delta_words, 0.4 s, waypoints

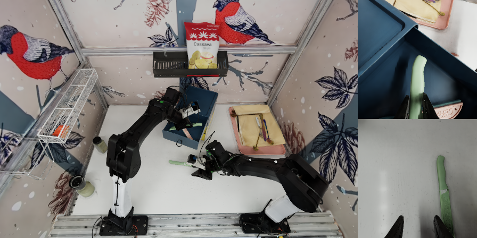R 73 820 350, -68 72 11, 16 0 99, 42. L 50 681 533, 64 75 16, 29 -4 -96, 16. Camera 884, 0 77 64, 100 0 0

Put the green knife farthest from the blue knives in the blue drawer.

R right 1 down 1 cw 1 open 1 L right 3 down 19 away 6 tipaway 1 close 16
